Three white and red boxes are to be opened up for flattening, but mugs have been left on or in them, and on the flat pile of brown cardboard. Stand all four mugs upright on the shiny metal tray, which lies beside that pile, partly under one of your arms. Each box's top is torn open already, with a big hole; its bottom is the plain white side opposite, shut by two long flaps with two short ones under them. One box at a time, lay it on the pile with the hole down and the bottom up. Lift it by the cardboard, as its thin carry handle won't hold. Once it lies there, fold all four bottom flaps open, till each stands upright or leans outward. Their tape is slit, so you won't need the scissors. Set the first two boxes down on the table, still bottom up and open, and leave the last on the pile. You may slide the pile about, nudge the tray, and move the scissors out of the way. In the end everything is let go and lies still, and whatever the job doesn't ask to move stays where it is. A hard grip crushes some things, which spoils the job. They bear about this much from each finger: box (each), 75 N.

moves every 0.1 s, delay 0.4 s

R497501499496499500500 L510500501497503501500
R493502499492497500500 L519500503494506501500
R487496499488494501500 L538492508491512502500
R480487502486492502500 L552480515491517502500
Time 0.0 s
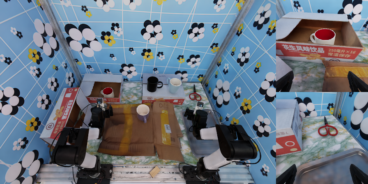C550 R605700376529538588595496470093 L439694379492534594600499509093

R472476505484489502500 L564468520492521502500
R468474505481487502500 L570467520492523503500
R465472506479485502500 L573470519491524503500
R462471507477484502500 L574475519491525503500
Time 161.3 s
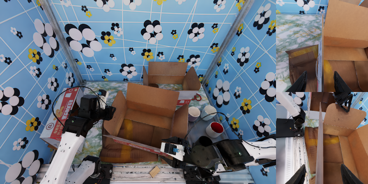C550 R526644290424552538526472592060 L464654348537563569593475473046

R492509500502500501485 L501501502499500499494
R487513501502498502494 L500501503
R486518505501499502495 L501501503
R487516507500499503500 L501501504
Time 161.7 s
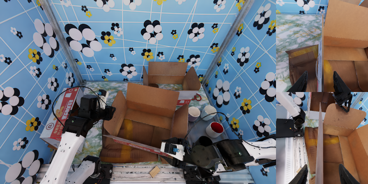C550 R526644290424552538526471592044 L464654348537563568593475473041

R492510508500498502480 L501501504501500500480
R497504507500497500481 L501501504501500500480
R499498506500498500472 L502500504502500500471
R499498504500500500482 L502500505502500500481
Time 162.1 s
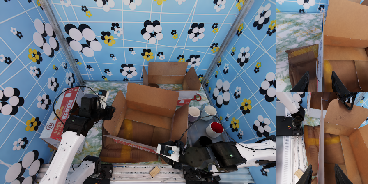C550 R523651292425553539526470592037 L464655348536564568593474474038

R499501502500501500490 L502499504502500499495
R499501503 L502499504
R502493503501502498500 L501490501500501500500
R504485503501502496500 L500482498498501500500
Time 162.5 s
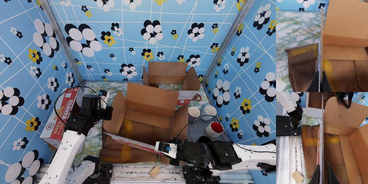C550 R523651294423552537525471592001 L464656348536565567593474474002

R502472503501502498499 L500469500500500500499
R501464502501502500499 L500459501503500499499
R502474503 L500466501505500499499
R502486503 L501474501505500498499
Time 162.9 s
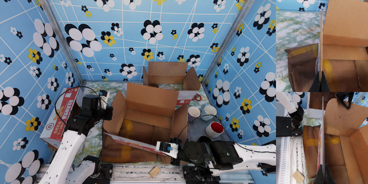C550 R522651294423552537525471592001 L464656348536565567593474475002

R503494503 L501485501504500498499
R502496502 L501487501503500498499
R502496502 L501487501503500498499
R502496502 L501487501503500498499
